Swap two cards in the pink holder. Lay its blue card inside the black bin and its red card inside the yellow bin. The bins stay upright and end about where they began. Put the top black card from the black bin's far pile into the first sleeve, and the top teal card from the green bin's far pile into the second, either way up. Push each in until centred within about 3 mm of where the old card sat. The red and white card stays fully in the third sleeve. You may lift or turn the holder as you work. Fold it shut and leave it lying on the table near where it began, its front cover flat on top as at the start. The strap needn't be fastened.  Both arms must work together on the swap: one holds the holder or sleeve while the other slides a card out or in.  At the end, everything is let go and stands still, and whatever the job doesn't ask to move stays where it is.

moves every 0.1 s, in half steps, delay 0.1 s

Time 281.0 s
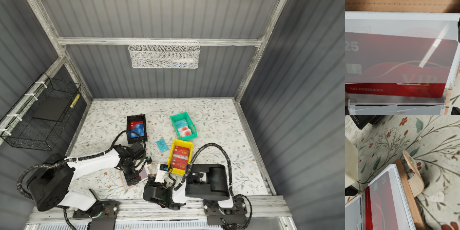C551 R462713318450548572575566508000 L442715318502600500546499411095

R502506498 L502492504
R502504498 L498496500
R502504498 L494500496
R502504498 L496500496
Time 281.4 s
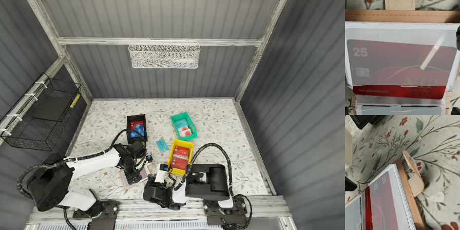C551 R462713318450548572575566508000 L443713320502600501546500411095

R502506498 L496500498
R502506498
R502506498
R502504498
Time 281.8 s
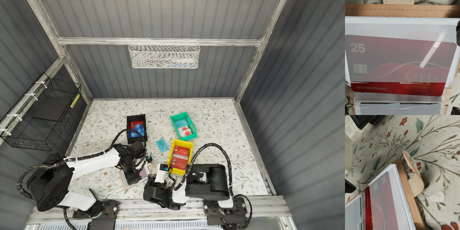C551 R462713318450548572575566508000 L442713319501600500546500411095

R502504498
R502506498 L500498504500486494460
R502506498 L498494506501470490460
R502506498 L498492506501456486460
